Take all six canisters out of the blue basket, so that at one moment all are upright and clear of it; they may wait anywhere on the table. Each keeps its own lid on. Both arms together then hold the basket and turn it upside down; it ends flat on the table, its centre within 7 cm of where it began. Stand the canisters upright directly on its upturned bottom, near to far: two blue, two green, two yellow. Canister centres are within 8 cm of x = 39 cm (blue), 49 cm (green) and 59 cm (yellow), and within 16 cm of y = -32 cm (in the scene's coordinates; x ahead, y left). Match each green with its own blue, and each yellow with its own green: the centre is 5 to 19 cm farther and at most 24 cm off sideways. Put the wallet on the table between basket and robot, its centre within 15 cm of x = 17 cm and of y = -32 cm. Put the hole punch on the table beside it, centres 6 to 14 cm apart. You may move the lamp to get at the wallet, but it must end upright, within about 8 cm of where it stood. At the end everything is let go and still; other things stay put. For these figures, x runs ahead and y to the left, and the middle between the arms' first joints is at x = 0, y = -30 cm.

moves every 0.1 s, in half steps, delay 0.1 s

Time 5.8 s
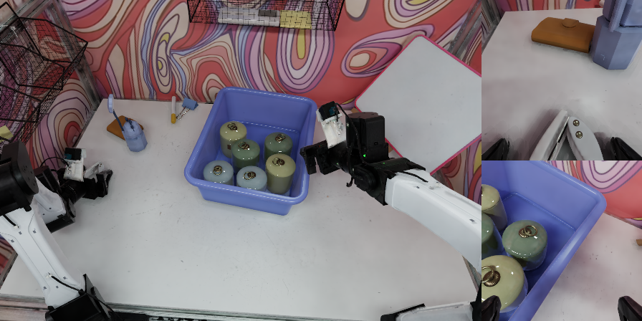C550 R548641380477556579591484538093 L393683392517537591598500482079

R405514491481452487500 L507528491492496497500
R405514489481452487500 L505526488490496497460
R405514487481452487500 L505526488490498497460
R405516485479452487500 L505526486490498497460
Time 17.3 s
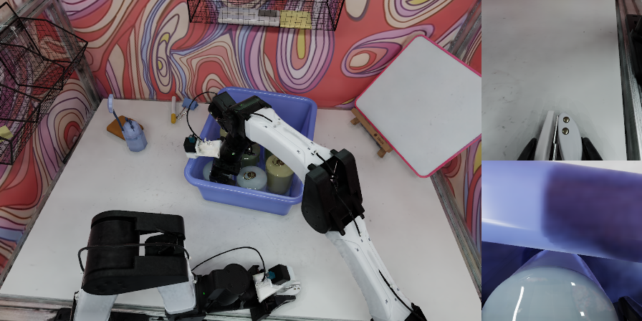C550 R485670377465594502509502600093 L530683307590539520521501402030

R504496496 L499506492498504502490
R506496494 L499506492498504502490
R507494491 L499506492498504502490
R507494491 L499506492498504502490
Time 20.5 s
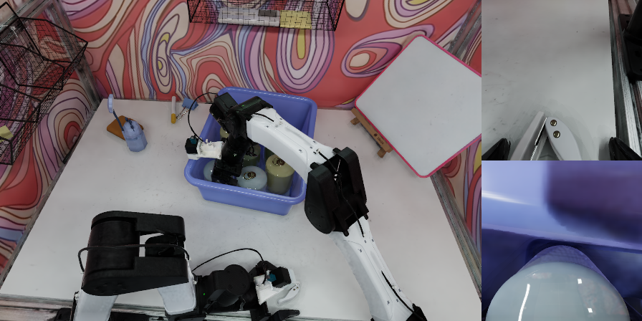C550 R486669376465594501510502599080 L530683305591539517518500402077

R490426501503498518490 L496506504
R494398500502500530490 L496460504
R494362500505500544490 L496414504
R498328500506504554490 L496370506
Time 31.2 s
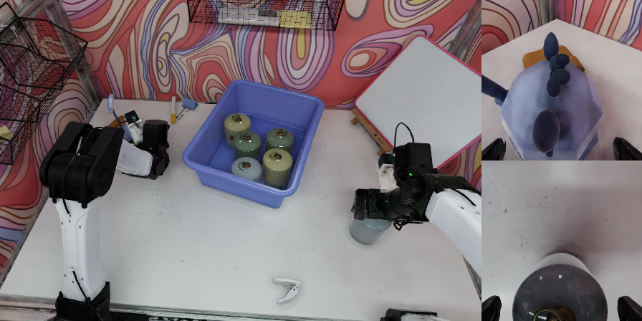C550 R581661346502592540600500494093 L419677417446541574581499559084

R498444476488500499500 L469532520488502503500
R498470476488500499500 L475530510490500503500
R500496474488502501500 L482528501490500503500
R500512476486502501500 L486528497492500503500
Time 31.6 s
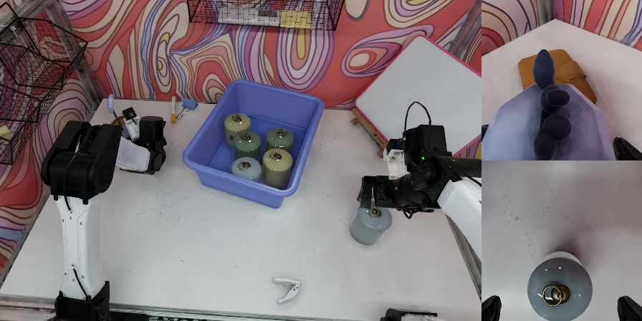C550 R581651346502592540600500494093 L416678421447542574581500558084

R499510482490502501500 L488528495492500503500
R499508486492500501500 L488528495492500503500
R499506490494500500500 L486528495492498501500
R499504492 L488522495494498500500
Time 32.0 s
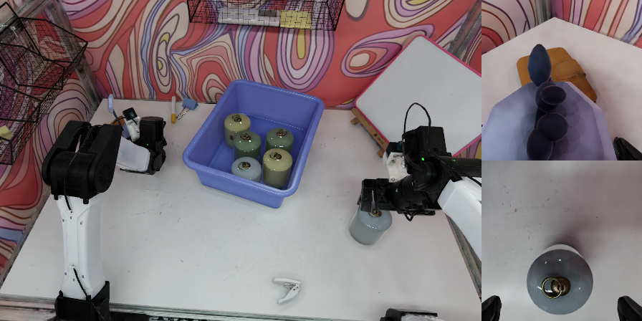C550 R581652344502593537600500494093 L416679421447543574582501558084

R500504496 L490512497
L496502500498500500464
L500500500500500500464
L500500500500500500481
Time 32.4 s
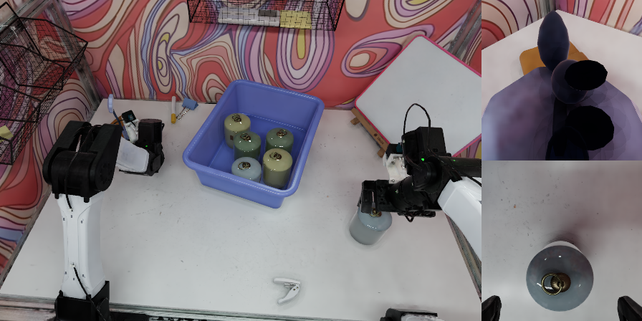C550 R581652343502593536600500494093 L415681420447544572581503558062

L500500500500500500491
L500500500500500500491
L500500500500500500491
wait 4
L500480496
L502462494
L496456476
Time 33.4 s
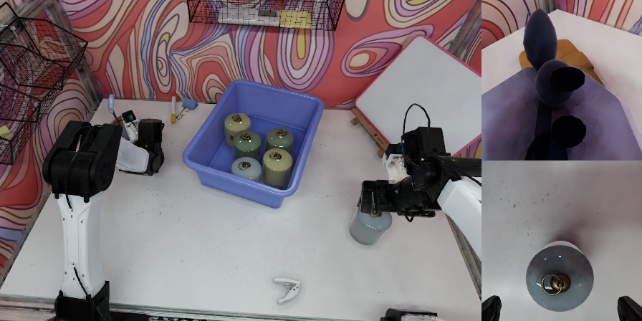C550 R581652343502594535600500494093 L415681420447544572581503558058

L491450461
L480454451
L470458450506500500490
L465466456508500499490
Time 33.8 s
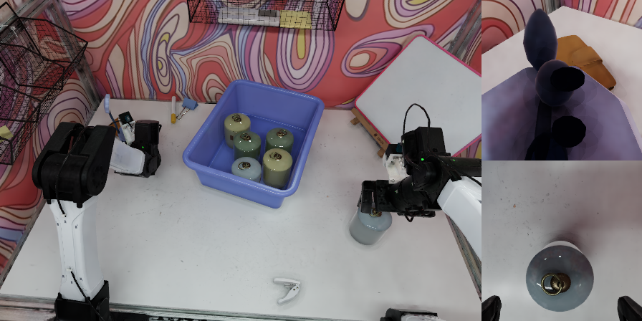C550 R581652343502594535600500494093 L413679414447547570581506558058

L465470464510500499490
L476466480514500499490
L483466489516502499490
L489468493516502499490
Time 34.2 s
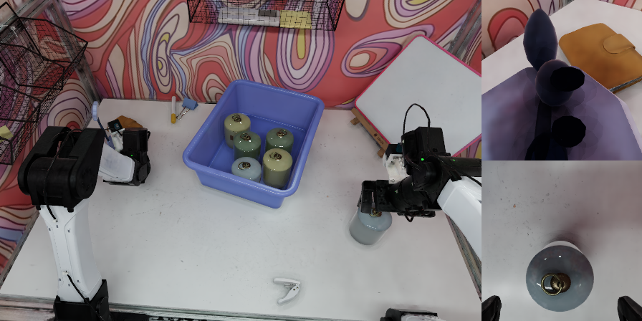C550 R581652343502594535600500494093 L407681407446549569581507558058

L489470493514502499490
L491472493512500501490
L494478494512500501490
L496482496510500501490
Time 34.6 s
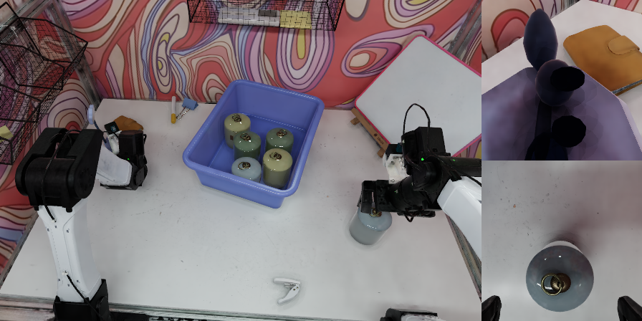C550 R581652343502593535600500494093 L406681406447547570581505558058

L496488496510500499490
L498492498508500499490
L498494498508500499490
L498494498508500499490
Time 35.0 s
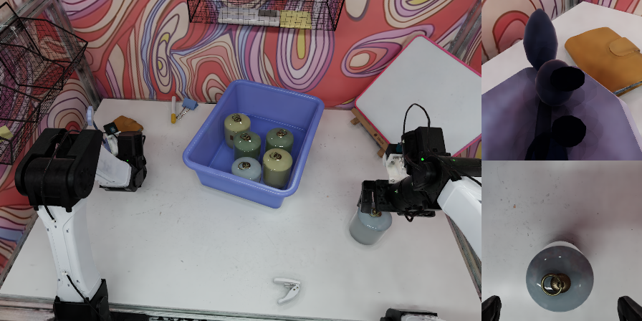C550 R581652344502593536600500494093 L406681406447546571581504558058

L498496496506500500490
L498496494
L500494496
L500494496
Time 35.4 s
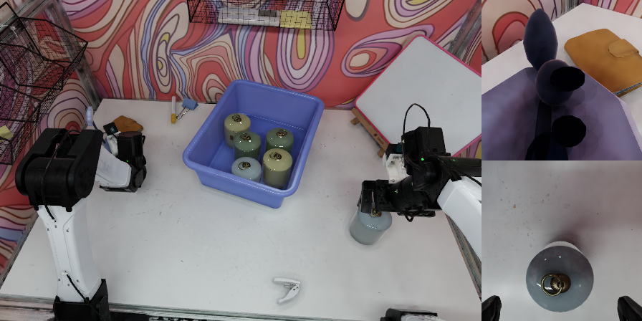C550 R581652344502593536600500494093 L406681406447546571581504558058

L500494498
L500492500
L500492500
L500494500
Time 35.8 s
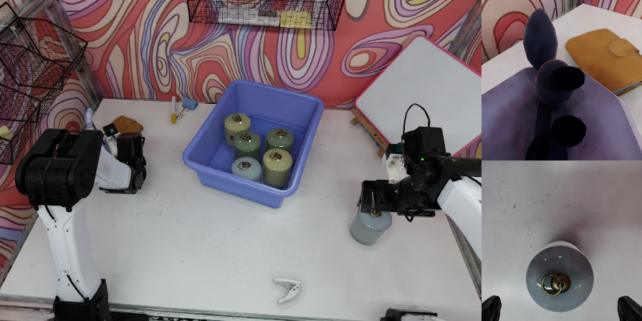C550 R581652344502593536600500494093 L405681406447545572581503558058

L500496500
L500496500
L500496500
L500496500
L500496500
L500496500
L500496500
L500496500
hold
L500496500
L500496500
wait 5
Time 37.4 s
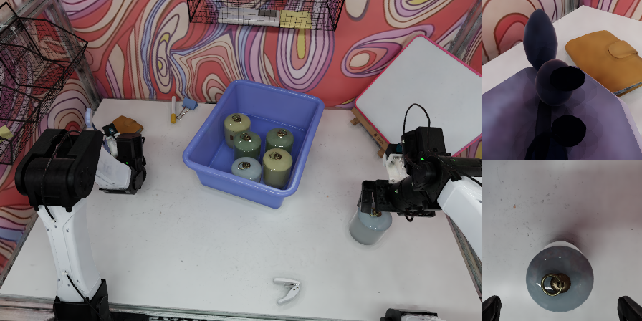C550 R581652344502593536600500494093 L405680406447544572581503558058

hold
hold
hold
L500502500500500500527
L500502500500500500527
